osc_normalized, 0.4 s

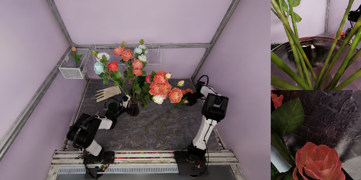R 430 -386 32, 18 34 -92, -78 -52 -35, 59. L 345 75 172, 66 -75 -6, -75 -66 0, 66. Camera -120 59 880, 63 0 -78, -1 -100 0

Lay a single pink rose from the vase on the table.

[-0.025, -0.042, 0.149, 0.004, 0.005, 0.000, -0.29, 0.000, 0.000, 0.000, 0.000, 0.000, 0.000, -0.35]
